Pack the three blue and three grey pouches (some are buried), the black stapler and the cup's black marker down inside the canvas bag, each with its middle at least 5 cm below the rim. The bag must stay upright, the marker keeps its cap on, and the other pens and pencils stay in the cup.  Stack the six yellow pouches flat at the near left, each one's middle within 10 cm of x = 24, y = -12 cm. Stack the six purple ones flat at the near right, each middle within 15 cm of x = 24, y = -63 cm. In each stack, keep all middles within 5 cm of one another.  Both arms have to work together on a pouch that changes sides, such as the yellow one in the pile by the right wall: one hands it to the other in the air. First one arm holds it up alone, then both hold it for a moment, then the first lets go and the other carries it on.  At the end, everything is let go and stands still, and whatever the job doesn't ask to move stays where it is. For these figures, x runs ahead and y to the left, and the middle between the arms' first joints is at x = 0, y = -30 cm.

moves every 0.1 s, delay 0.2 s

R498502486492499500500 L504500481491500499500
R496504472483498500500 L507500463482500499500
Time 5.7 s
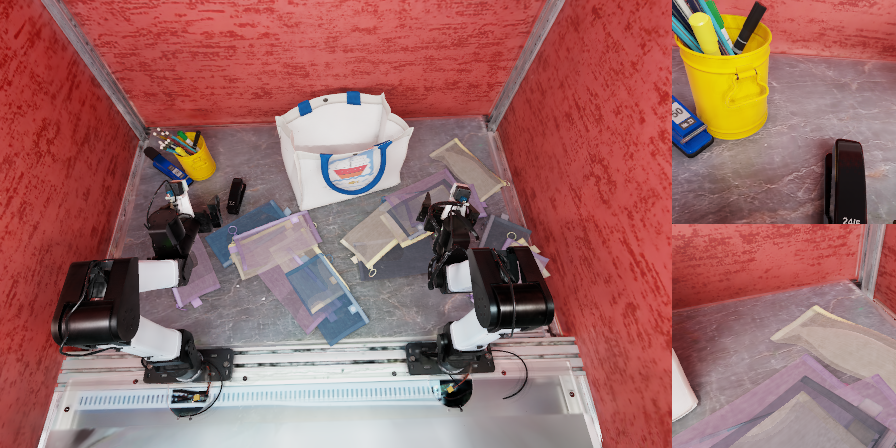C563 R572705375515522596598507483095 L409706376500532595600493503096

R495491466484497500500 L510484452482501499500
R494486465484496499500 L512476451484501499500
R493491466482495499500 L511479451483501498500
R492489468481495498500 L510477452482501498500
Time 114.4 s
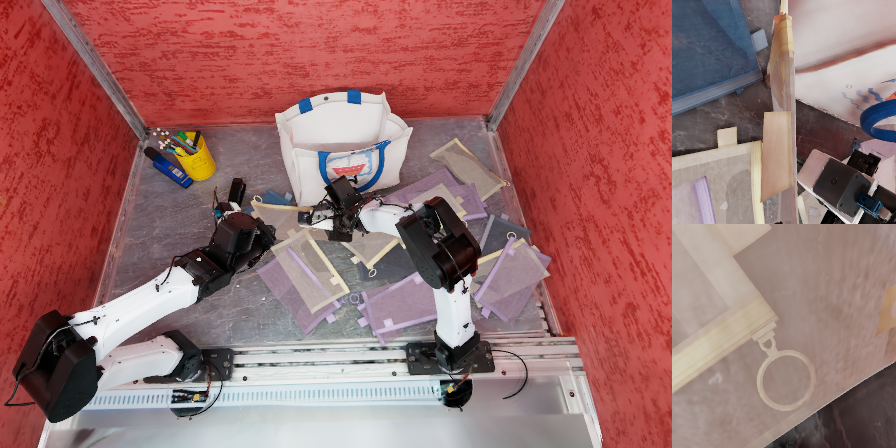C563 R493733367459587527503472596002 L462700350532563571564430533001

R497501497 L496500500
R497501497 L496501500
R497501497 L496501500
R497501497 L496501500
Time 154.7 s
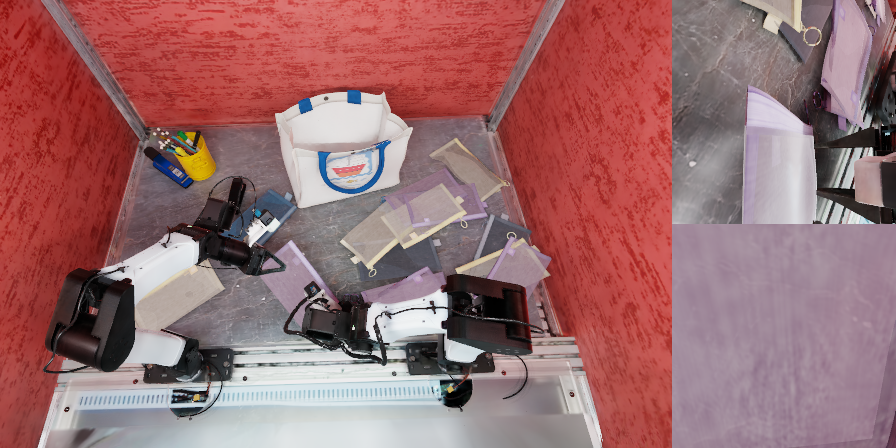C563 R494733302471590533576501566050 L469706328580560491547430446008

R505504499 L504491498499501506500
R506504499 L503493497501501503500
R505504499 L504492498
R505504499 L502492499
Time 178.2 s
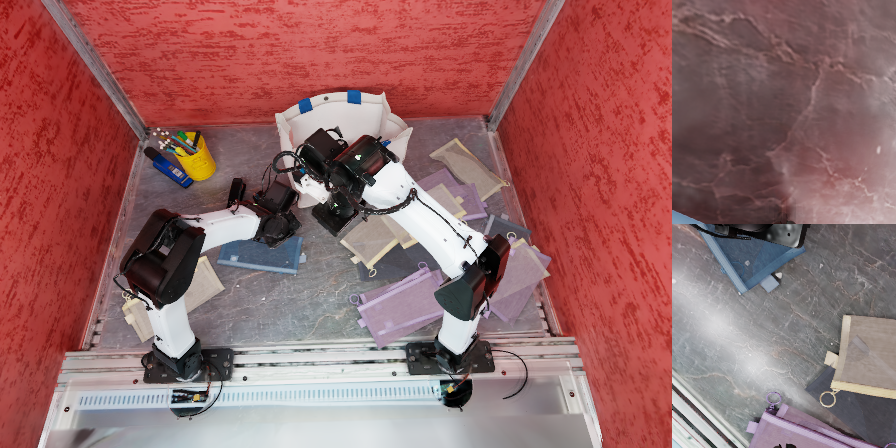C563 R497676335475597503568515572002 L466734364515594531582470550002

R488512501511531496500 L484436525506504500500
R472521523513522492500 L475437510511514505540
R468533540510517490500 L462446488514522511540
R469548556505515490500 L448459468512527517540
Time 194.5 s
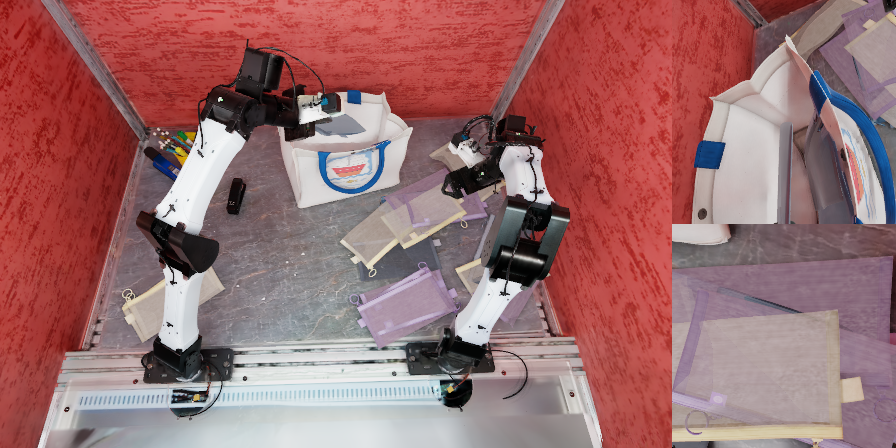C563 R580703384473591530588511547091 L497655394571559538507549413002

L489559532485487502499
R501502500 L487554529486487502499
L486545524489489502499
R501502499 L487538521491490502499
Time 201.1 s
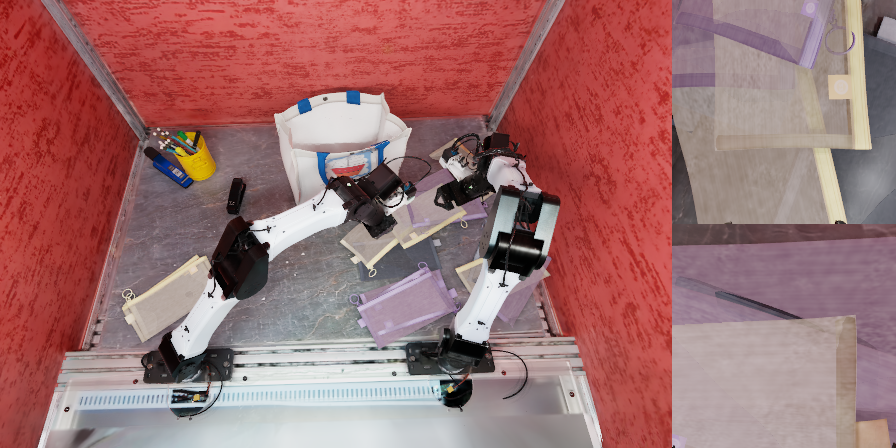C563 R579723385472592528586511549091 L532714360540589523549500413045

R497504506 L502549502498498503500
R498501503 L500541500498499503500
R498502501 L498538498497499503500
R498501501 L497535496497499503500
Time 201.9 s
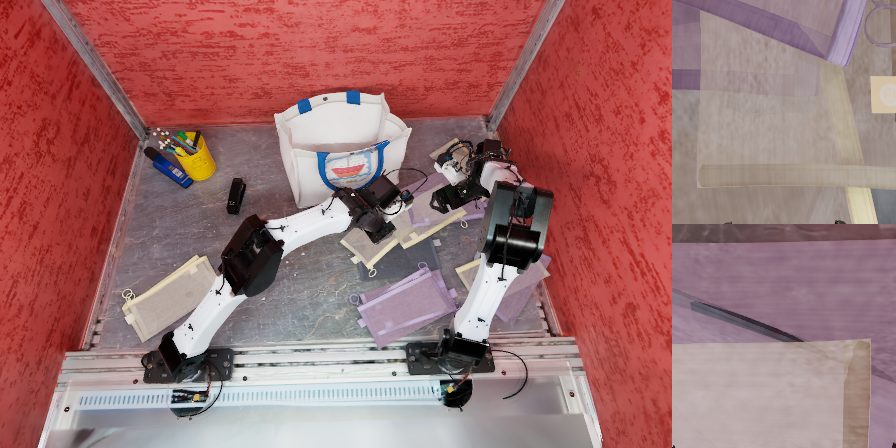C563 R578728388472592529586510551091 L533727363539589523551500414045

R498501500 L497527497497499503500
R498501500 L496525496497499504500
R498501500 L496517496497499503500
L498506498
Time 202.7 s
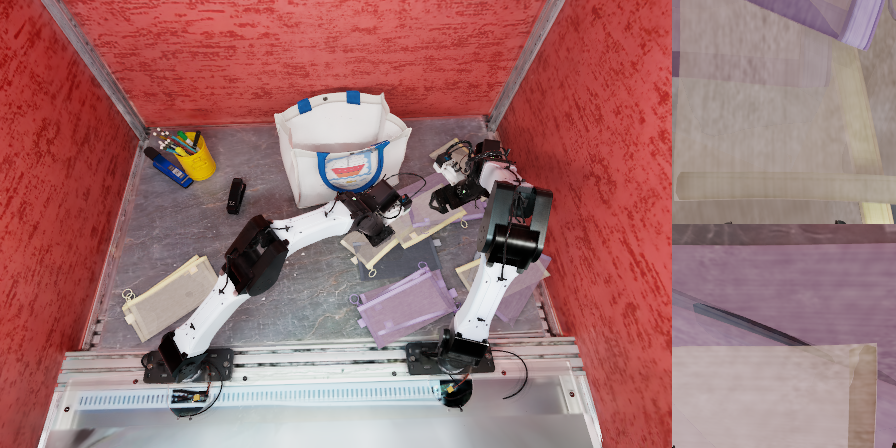C563 R577728388472591529585510551091 L533732362537590522552500414045

L498505498
L498505499
L498505498
R500503500 L498505498
R500506500 L498505498
R500507500 L498505499
R500507500 L498505499
R495507495 L498505499
R490507490 L498505498
R489506488 L498505498
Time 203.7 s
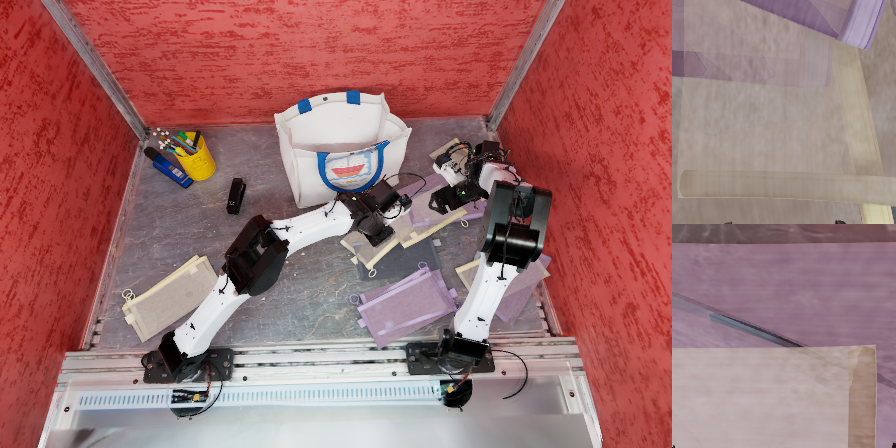C563 R577730388472591530585510552091 L533732362537590522552499414045

R487503485496500501500 L498505498
R486503483494501501500 L498505498
R486502480494502502500 L498505498
R487501480493502502500 L498505499
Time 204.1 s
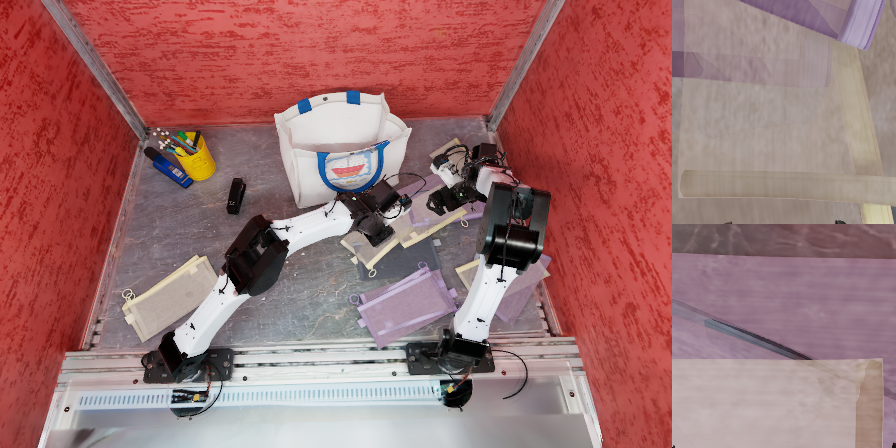C563 R575730388472590534584506554091 L533732362537590522552499414045

R488501480493503502500 L497505499
R489500481492503503500 L498505498
R488500480492503503500 L498505498
R490500481492503503500 L498505498
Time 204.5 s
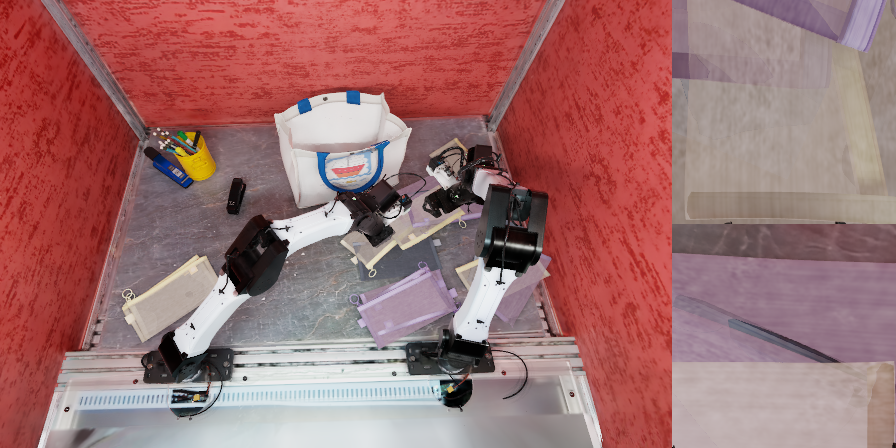C563 R572730387471590534584506555091 L533732362537590522552500414045

R491500481492503503500 L498505499
R491500481492503503500 L498505498
R491500481492503503500 L498505498
R491501481492502503500 L498505498
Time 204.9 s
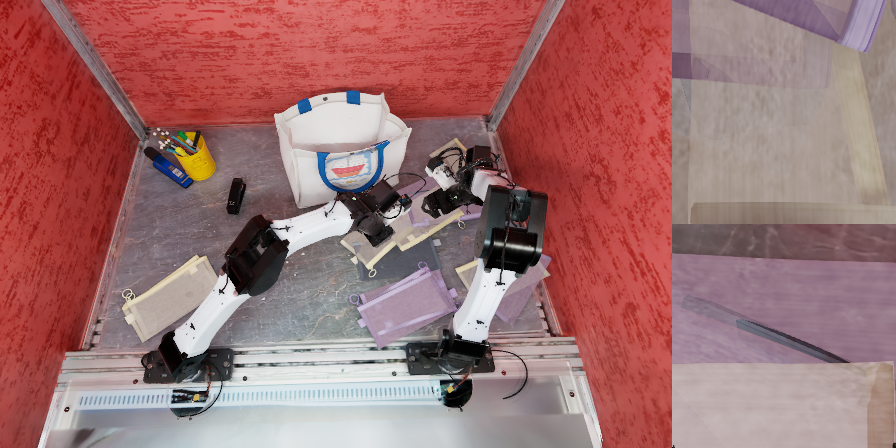C563 R572730387471590534584507554091 L533732362537590522552499414045

R500500500500500500500 L498505498
R500500500 L498505498
L498505499
L497505499
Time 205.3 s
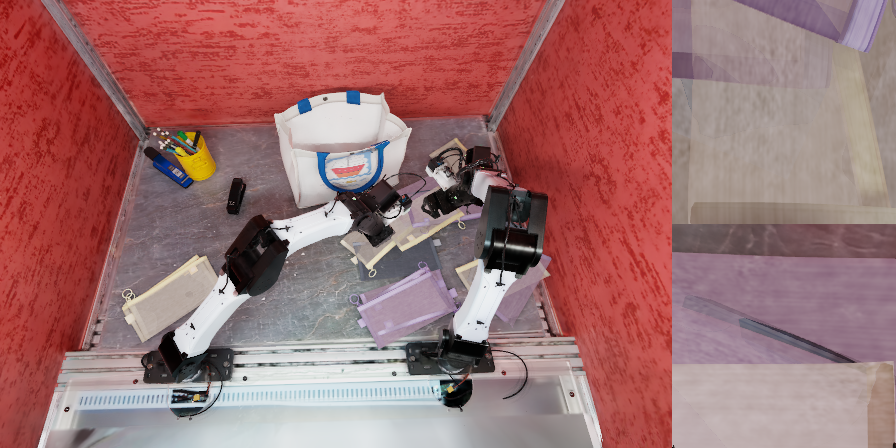C563 R572730386472590534584507553092 L533732362537590522552499414045

L498505499
L498505498
L498505498
L498505498
L498505498
L498505498
L498505498
L498505499
R495497499500500502500 L498505499
R490493498500500504500 L498505498
R488484498504499512500 L498505498
R485474497508499519500 L498505498
R484461495509503528485 L498505499
R483449494508506534485 L498504499
R478444489502506536479 L498505499
R472446482495504537487 L498504499
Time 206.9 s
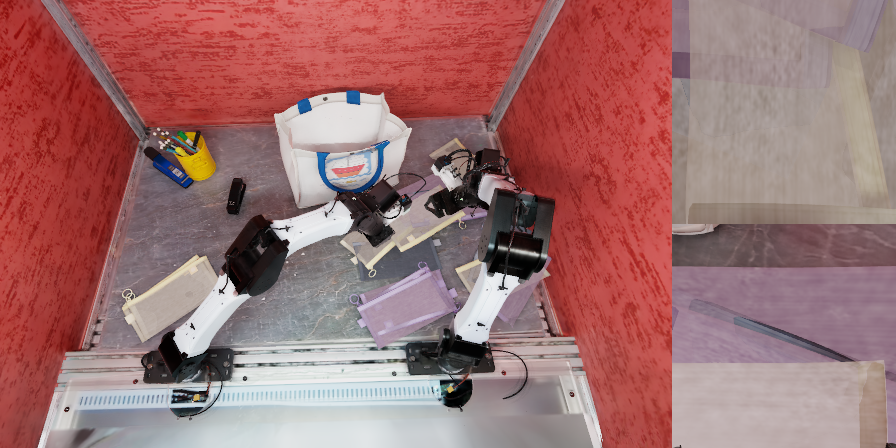C563 R574723387462582543585513550078 L533732362537590522552499414045

R469449476488497535480 L499505498
R465451471483490535486 L499504499
R463457470478490531480 L499504499
R466470470474493526487 L499504499
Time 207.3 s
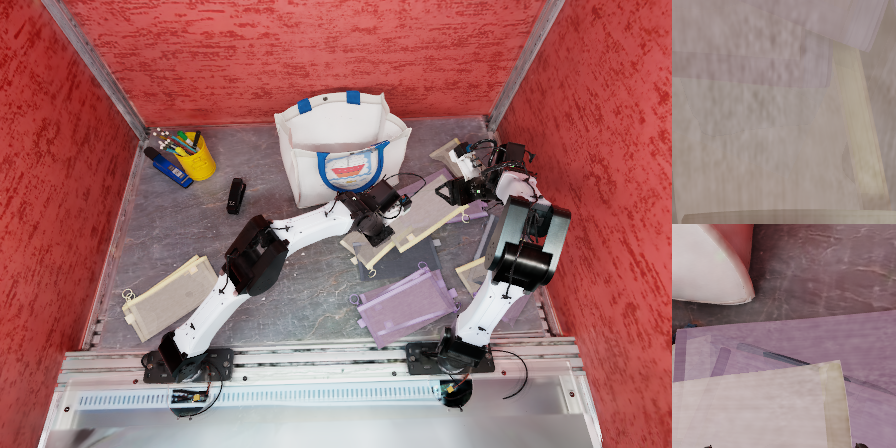C563 R574710387448572547583528549057 L533732362537590522552499415045

R477476477476496512477 L499505499
R483474484480496501484 L499505499
R487474492485497495467 L499505499
R492480497488498492475 L499505499
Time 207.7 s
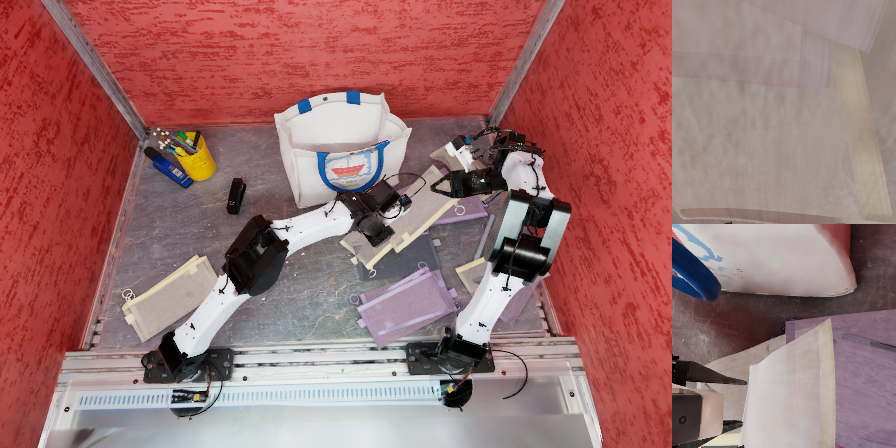C563 R562698379428566524568558544025 L533732362537590522552499415045

R497489498492500492492 L499505499
R500494500496501494500 L498505499
R501496499498502496500 L499505499
R501495499499502497500 L499505499
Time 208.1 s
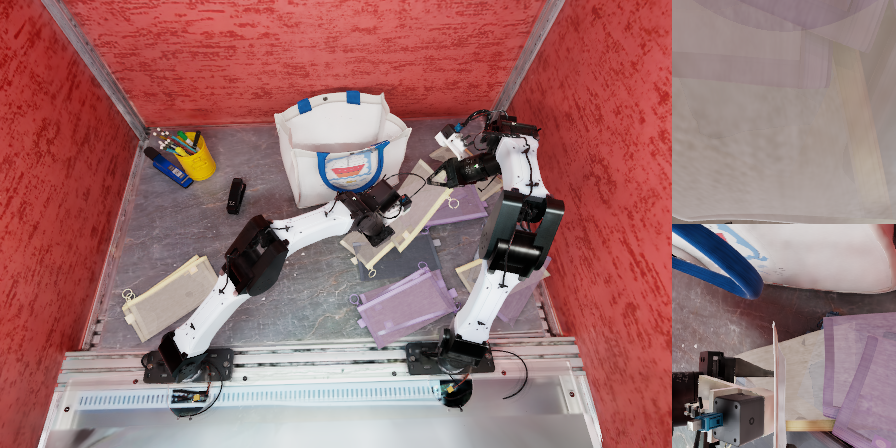C563 R558692379430569517568558544002 L533732362537590522552499415045

R502495499499502497499 L499505499
R502495499499502497499 L499505499
R502495499499502497499 L499504499
R502495499499502497499 L499505499
R502495499499502497499 L499505499
R502495499500502497499 L498505499
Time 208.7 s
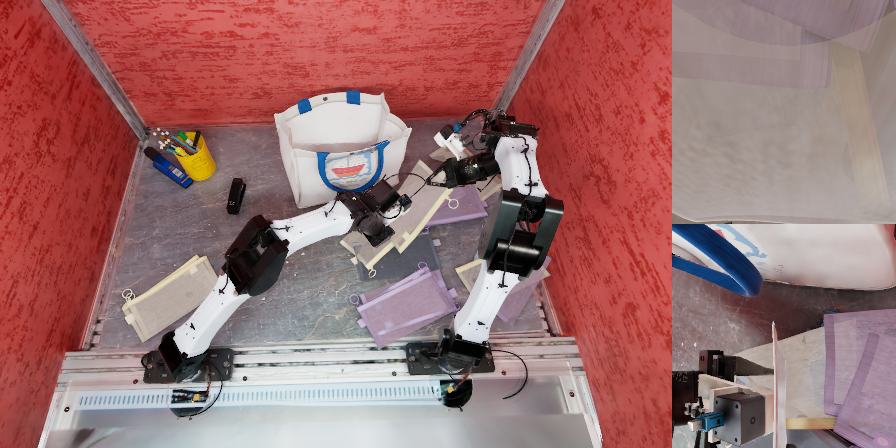C563 R557692379430570516569558544002 L533732362537590522552499415045

R502495499500501497499 L498505499
R503496499 L499505499
R503497500 L499505499
R503497500 L499504499
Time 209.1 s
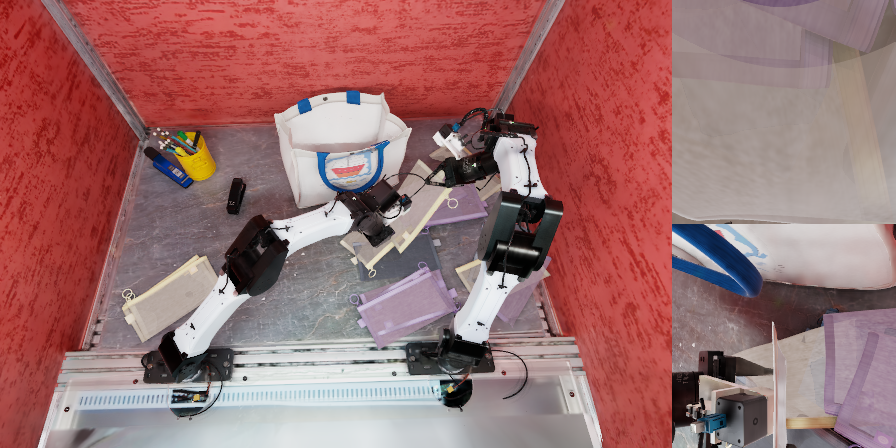C563 R557692379432571516570557543002 L533732362537590522552499415045

R502497500 L499504499
R502498501 L499505499
R502498501 L498505499
R501498502 L498504499
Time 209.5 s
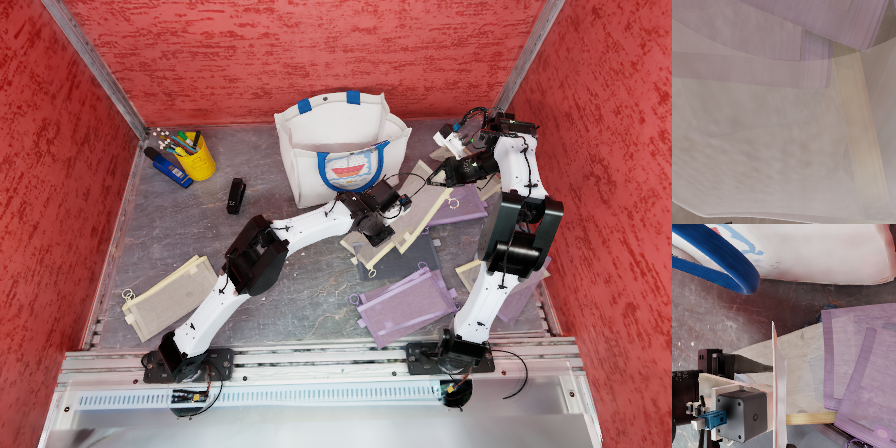C563 R557692378433572516571557542002 L533732362537590522552499415045

R500498502 L499504499
R499499502 L499505498
R499499502 L499505498
R499499502 L499505499
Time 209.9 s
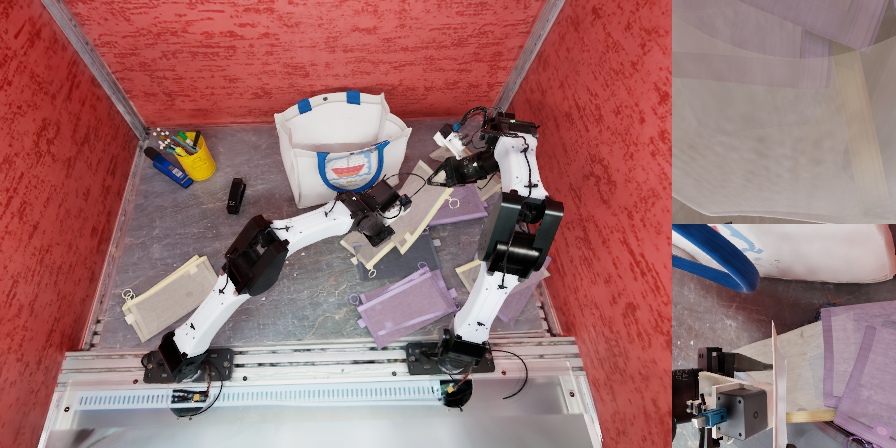C563 R558691378433573516571557542002 L533732362537590522552499415045

R499499502 L498505499
R499499502 L498505499
R499499502 L499505499
R499499502 L499505499
R500499502 L499505499
R500499502 L498504499
R499499502 L498505499
R501499502500500501499 L494499496
R504499501 L489493492
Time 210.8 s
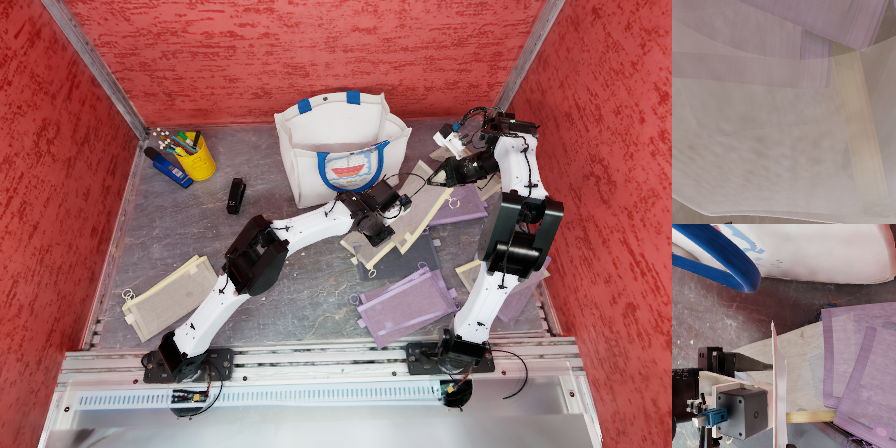C563 R557691378433572516571556543002 L533732362537590522552499415045

R505493500498500501499 L483481488499501502500
R506488497496500501499 L478469485498501503500
R506481494496500501499 L478452484498501502500
R506480490495500501499 L482435486499500498500
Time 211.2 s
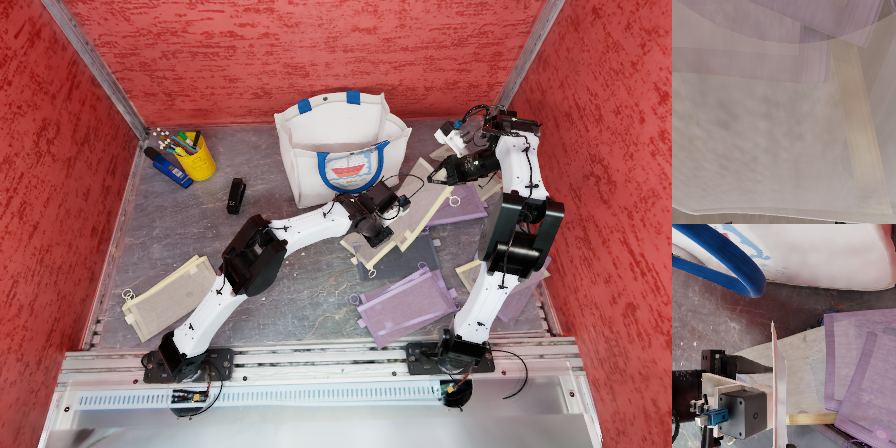C563 R558687379432572517570556545002 L531732361537591521552499415045

R507487489494502500499 L485421491498495484535
R508492489495504500499 L488411496497490472535
R501499483493512500499 L478406495494485461519
R493500477491519500499 L475403497493483454500
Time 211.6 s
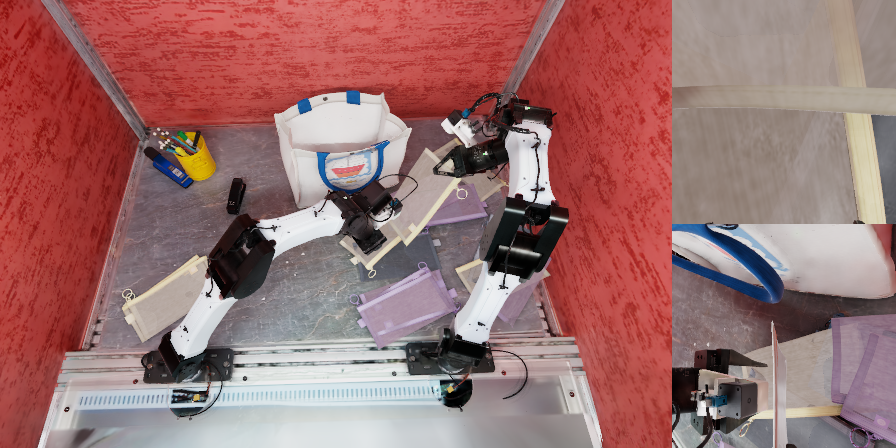C563 R559680378432571518570556544002 L521725354534593515556493417079

R480499471494526503499 L469407492493483451500
R473498476498529506499 L470408491494484449500
R466500480503529513499 L469413488495486448500
R464498489507528519499 L468416486497487447500
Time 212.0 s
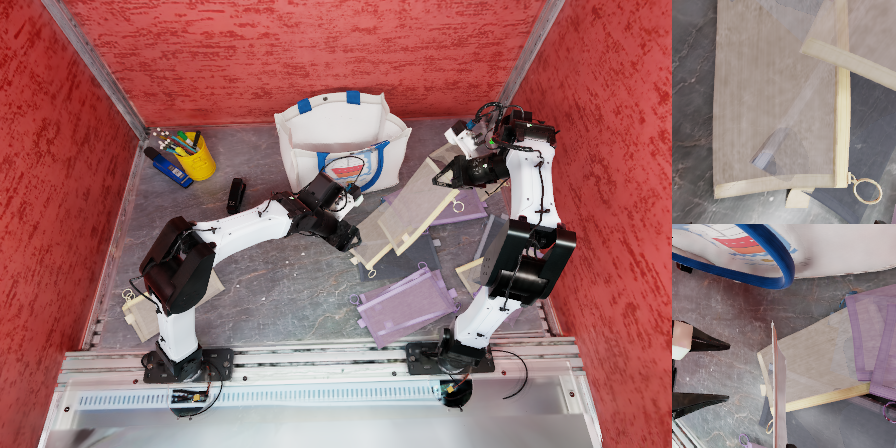C563 R555678367434571525575560530002 L506712351556582515567467433079

R466496495509525524499 L465421486498488447500
R467491498509522527499 L462422485499490448500
R470488500508519530499 L459425486499490449500
R472486500507517531499 L457427486500491450500
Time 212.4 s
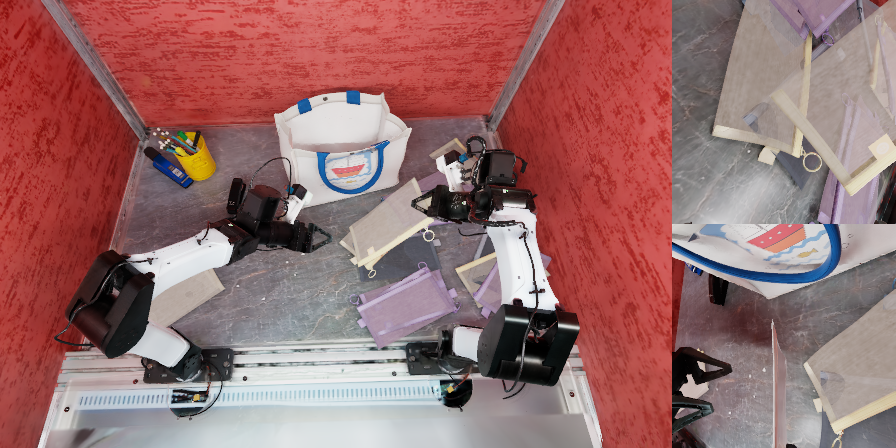C563 R540679353430555545567573515002 L487701345581553524558430458079

R476486503505517532499 L457434486498492453500
R479485505504518532499 L458438488497492456500
R483485511502521532499 L466443492495494461500
R488485516501523532499 L472446494494495464500
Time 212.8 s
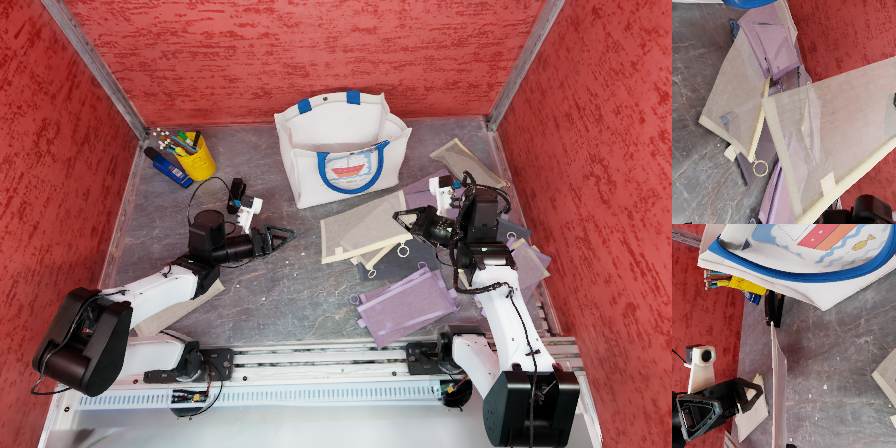C563 R531680347423536553547588510002 L471696343589526537535409479079

R493485521501525530499 L483453497495498470500
R497486523501526528499 L489462498494499474500
R500487522501523522499 L495468500498500480500
R502491520501520517499 L497473501501499485500
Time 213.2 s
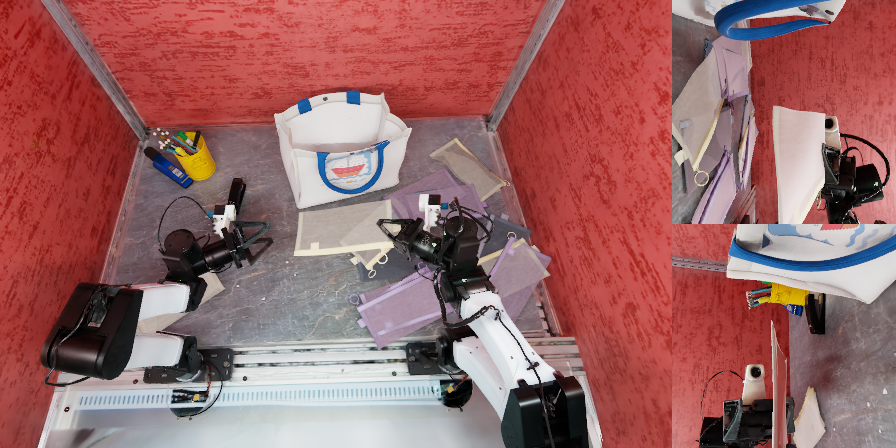C563 R522682345423517561521598499002 L461692344589505546504400504079

R506493517501515511499 L514475510505498491500
R507496513502511506499 L529476518508497496500
R509496512502509504499 L546473524510498498500
R508497510502508503499 L551470529512498498500
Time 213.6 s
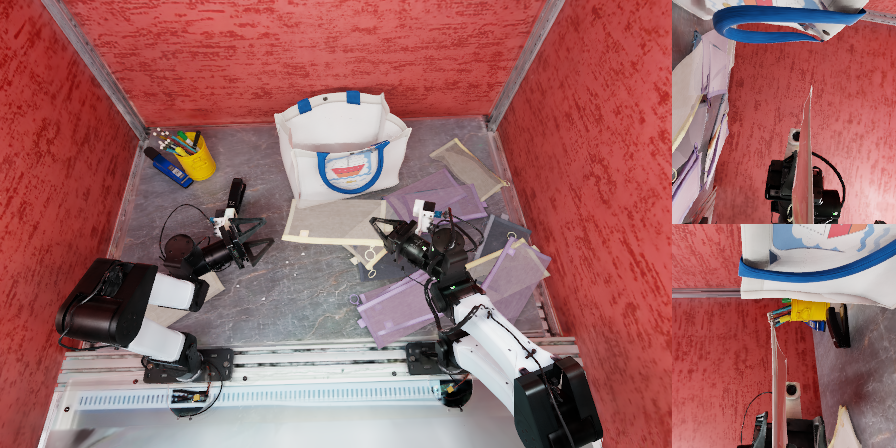C563 R520682346426512567511599495002 L463693345588501547494401514079

R508499510502508502499 L543472527511498498488
R508499510502508502499 L535475522510498498489
R508499510502508502499 L524474515510498498473
R508499510502508502499 L519473510511499497479
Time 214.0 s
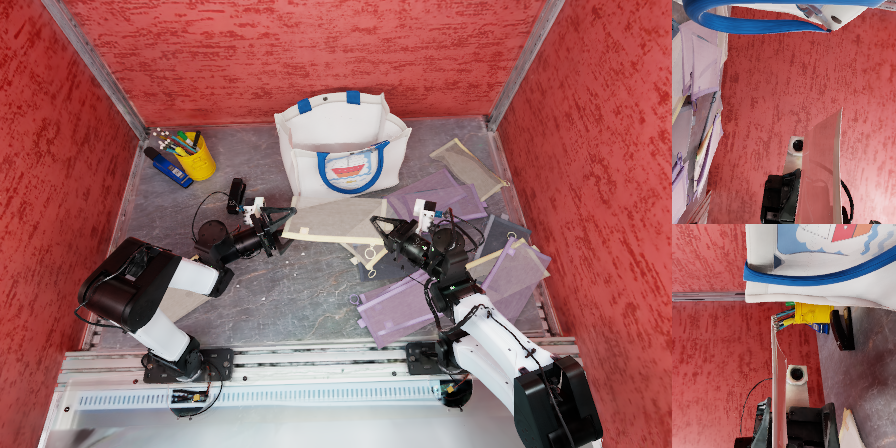C563 R520682347427511567510599495002 L479691352590501544494401513072

R507498508502507502499 L511473506511500497460
R506496506502505501499 L505474504511500497460
R503491504504503502499 L504474500511501497465
R501486504505502502499 L504476497510502498485
